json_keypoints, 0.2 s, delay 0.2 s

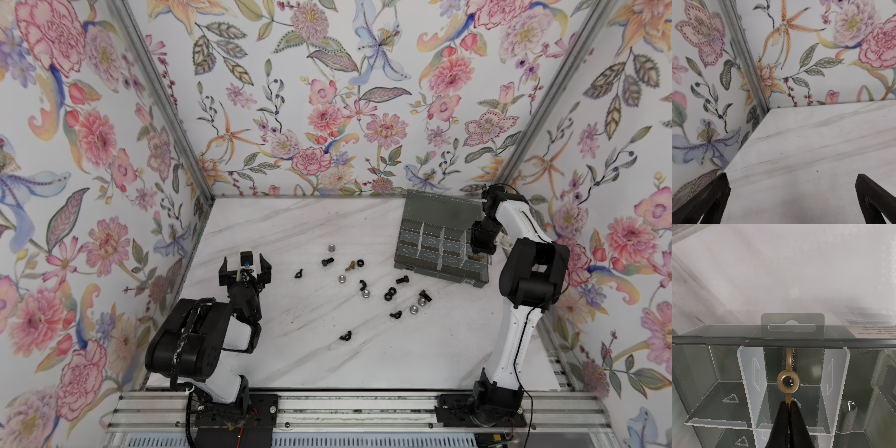R 443 -400 75, 7 -6 -100, -95 30 -9, 2. L 362 329 143, 96 29 -5, 27 -94 -23, 95. Camera -126 57 890, 64 0 -77, 0 -100 0
{"right": {"points": [434.9, -393.2, 194.9, 454.1, -403.6, 76.4, 432.9, -397.0, 74.5]}, "left": {"points": [246.8, 294.7, 149.1, 377.1, 275.8, 130.5, 345.9, 383.0, 156.4]}}

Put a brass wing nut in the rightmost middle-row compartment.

{"right": {"points": [436.0, -388.2, 183.5, 461.1, -394.9, 65.9, 442.1, -389.2, 63.2]}, "left": {"points": [246.8, 294.7, 149.2, 377.2, 275.8, 130.7, 346.0, 383.0, 156.5]}}
